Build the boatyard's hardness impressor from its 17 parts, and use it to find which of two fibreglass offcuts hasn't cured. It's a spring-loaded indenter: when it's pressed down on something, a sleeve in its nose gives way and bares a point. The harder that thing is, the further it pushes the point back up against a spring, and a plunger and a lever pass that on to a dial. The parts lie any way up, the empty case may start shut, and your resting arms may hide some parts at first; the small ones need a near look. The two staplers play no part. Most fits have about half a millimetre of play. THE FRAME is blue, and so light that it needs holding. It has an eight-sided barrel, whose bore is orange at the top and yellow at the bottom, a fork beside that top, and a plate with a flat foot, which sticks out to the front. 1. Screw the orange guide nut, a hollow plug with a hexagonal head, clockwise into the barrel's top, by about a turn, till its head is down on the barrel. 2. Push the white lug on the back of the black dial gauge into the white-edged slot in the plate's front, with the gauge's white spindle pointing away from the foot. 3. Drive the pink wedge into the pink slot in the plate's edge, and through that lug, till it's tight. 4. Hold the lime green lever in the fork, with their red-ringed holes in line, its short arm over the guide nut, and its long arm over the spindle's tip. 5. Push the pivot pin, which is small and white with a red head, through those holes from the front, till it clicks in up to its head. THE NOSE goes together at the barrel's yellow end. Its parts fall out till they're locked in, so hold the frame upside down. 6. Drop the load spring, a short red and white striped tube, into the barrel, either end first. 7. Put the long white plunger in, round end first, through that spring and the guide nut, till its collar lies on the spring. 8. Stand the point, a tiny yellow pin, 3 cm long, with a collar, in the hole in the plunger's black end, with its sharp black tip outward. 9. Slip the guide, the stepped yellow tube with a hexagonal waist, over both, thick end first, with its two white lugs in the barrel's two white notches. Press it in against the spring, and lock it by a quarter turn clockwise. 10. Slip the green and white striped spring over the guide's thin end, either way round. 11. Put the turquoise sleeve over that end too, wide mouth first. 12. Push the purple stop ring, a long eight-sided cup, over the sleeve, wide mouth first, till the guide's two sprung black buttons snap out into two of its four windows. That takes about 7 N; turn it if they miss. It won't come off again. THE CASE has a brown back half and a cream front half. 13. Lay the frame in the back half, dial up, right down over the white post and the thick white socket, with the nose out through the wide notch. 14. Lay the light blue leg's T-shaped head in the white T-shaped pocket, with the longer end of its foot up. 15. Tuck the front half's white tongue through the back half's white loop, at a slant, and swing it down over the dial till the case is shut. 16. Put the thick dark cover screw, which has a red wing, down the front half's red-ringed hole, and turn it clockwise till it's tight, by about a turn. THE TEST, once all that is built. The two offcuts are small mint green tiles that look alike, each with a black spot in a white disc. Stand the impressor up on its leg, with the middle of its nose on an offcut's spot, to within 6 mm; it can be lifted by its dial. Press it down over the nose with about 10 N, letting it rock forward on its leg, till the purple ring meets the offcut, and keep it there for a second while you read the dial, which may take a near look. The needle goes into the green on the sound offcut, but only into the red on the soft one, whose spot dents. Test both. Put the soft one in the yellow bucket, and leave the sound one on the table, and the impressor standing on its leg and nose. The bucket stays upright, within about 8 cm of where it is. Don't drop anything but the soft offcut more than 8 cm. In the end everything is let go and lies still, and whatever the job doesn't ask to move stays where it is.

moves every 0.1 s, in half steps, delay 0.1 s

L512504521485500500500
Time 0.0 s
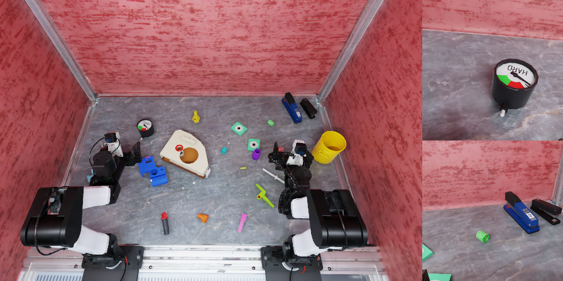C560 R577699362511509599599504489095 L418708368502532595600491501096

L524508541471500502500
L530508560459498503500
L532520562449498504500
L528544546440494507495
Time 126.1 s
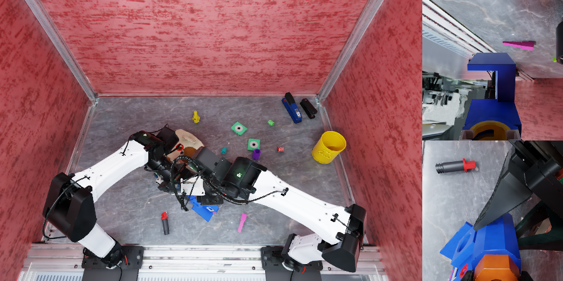C560 R493681309457589516490477597031 L488694310565562456549510586036

R495498491
R495498491493506504490
R495498491489516505490
R496498493483526507490
R500500500500500500490
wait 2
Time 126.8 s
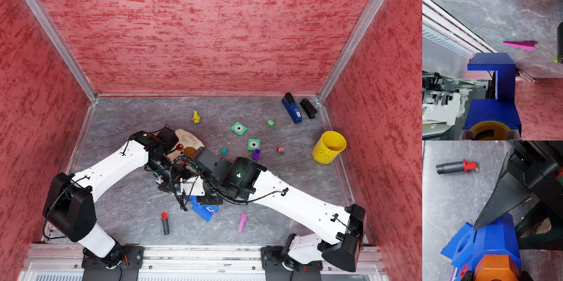C560 R493681308457589516491478597031 L488694309565562455549510586036

hold
hold
hold
R499500496498500501514
R499500498498500501514
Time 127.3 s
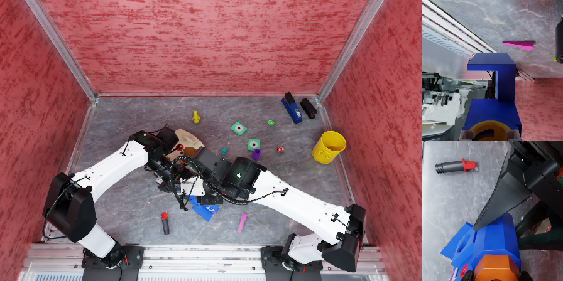C560 R493681308457589517490477597031 L488694310565562456549510586036

R505486496498500501512
R512472499
R530448502500506500500 L496500495
R545434504499510498500 L496500495
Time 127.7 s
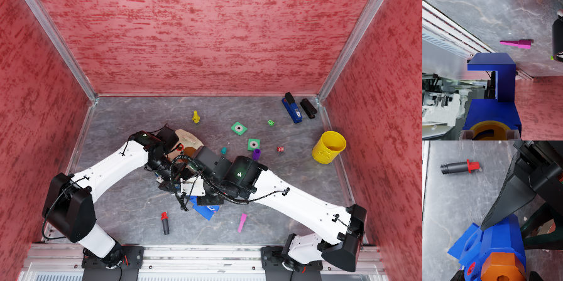C560 R494679307457589515490479597043 L488694310566562457550508586036

R547442505499512496500 L496500495
R561476516491522492500 L496500495
R573510529486532487500 L499500496
R562518526488528489500
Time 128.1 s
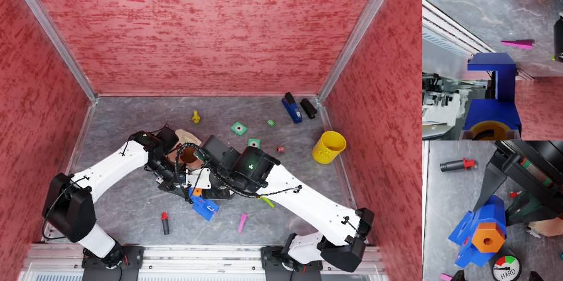C560 R499671310459590516496481598043 L488694310565562456550509586036

R560522529487532491511 L494498508512506505490
R565530529485534490511 L487496518527512509490
R553526524487528491506 L489494520527512507490
R556534528485532492513 L487490527534514509490
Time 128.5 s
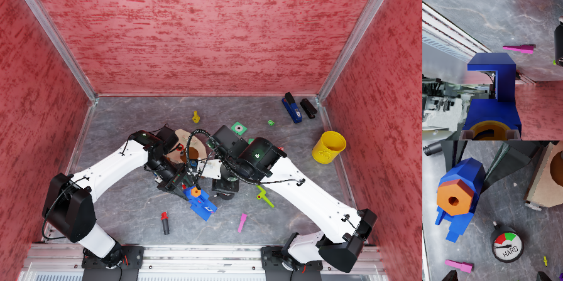C560 R508674316466593515511488599053 L487695310562565457551507585036

R554544530483534490513 L483488528538518510490
R548542524485530492507 L486488523534516509490
R540558524487526491514 L486486525534516509490
R528574519488520493514 L484486523534516509490
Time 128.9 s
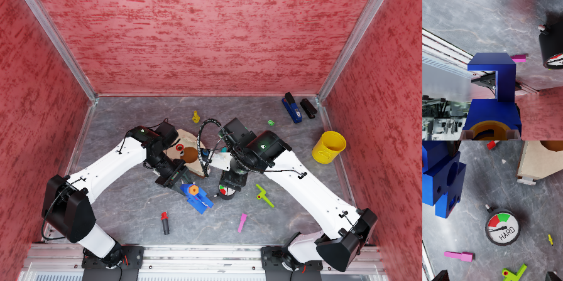C560 R516678321471595514526494596069 L484694314557574463557497582036

R525588522490520495507 L481486528536516510490
R522590525495518497510 L480482531536518510490
R514590521498514501510 L480480533539518512490
R509588518501512502506 L480480533539520512490
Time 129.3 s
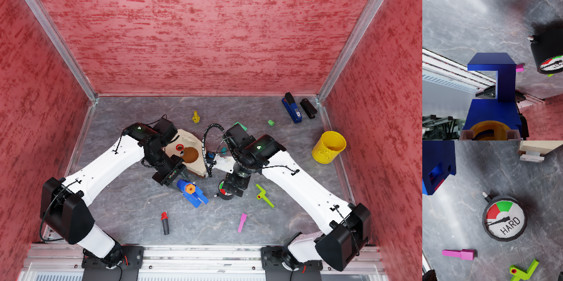C560 R520692322476597508533500594086 L481692317550581470563490577036

R503588518503510503500 L478480533539520514490
R499588519505510505500 L476478534537520514490
R497586518505508505500 L476478534537520514490
R497558518505508503500 L471478537541522520490
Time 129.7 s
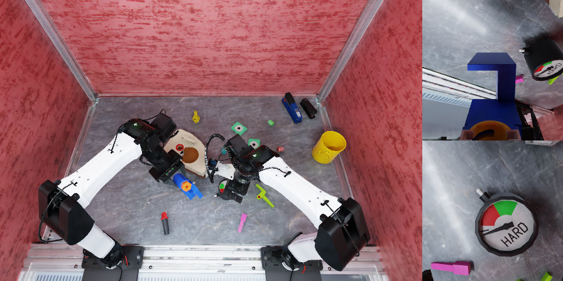C560 R522706322477597507536502593089 L478690320543588478570483570036

R495530518507506502500 L465478539545526525490
R497508518507506504500 L463484544546528530490
R501506510505504503500 L459490547545530533490
R505508505 L469494538534522526490
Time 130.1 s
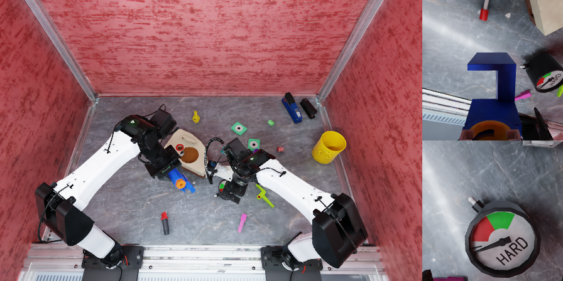C560 R520711324476597509537501593089 L473688324531594489579481558036

R507508502 L472498539530520527490
R508508500 L476500538527518528490
R504504501 L478502540527518528490
L483502536521514521490
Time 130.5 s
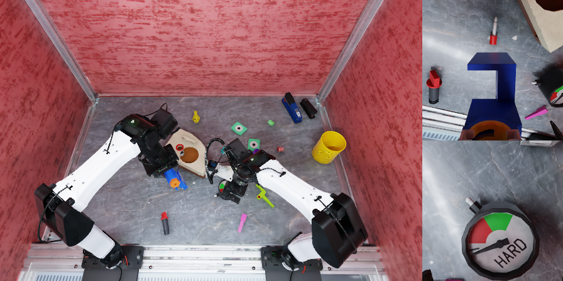C560 R521712324476597509538501592089 L469688327519598496586485548036

R502496501 L485508535519514522490
R502496501 L488508537519512522490
L488508539519514522490
L486506539519514522490
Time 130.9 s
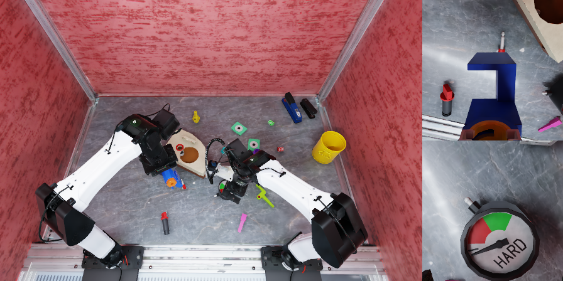C560 R521712324475597509539501592089 L466688328511599500590490543036

L486504539519514522490
L491502536516510518490
L496502530514508513490
L499502527511504509490
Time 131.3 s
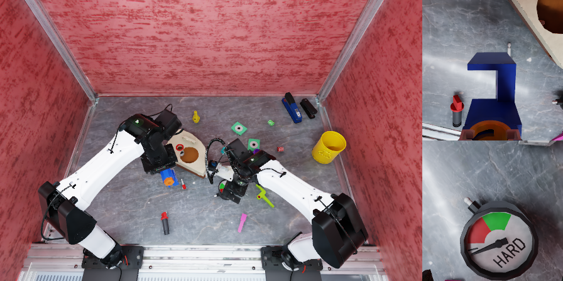C560 R521712324475596510539500592089 L465689330504600504592495538036

L501502525510504507490
L501502525510502507490
L501502525510502507490
L503502524510502505490
